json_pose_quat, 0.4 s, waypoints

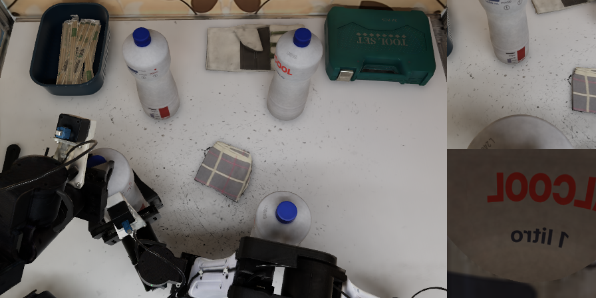R 235 205 145, 86 50 13, 50 -86 0, 77. L 231 197 267, 75 -22 -63, -30 -95 -2, 30. Camera -1 -2 854, 40 1 -92, 0 -100 -1
{"right": {"position": [0.235, 0.205, 0.145], "rotation": [0.197, -0.636, -0.172, -0.726], "gripper": 0.077}, "left": {"position": [0.231, 0.197, 0.267], "rotation": [0.057, 0.891, -0.140, 0.429], "gripper": 0.030}}

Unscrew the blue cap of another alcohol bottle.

{"right": {"position": [0.236, 0.207, 0.155], "rotation": [0.165, -0.638, -0.152, -0.737], "gripper": 0.059}, "left": {"position": [0.234, 0.206, 0.267], "rotation": [-0.033, 0.898, 0.056, 0.436], "gripper": 0.014}}
